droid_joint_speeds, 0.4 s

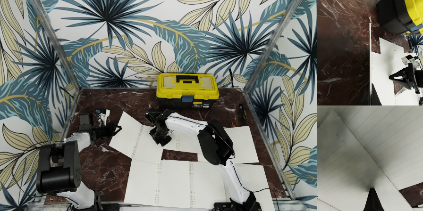R joints 44 133 104 -56 -4 94, 326 35 18, 1 14 -99, -76 -65 -9, 0. L joints 9 92 43 -1 47 -14, 370 236 97, 53 -66 -54, -16 -70 70, 2. Camera -116 48 897, 62 -2 -78, -1 -100 1

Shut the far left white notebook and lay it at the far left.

[-0.13, -0.26, -0.51, 0.52, -0.30, -0.07, 1.00, -0.57, -0.39, 0.07, -0.32, -0.95, 0.05, 1.00]
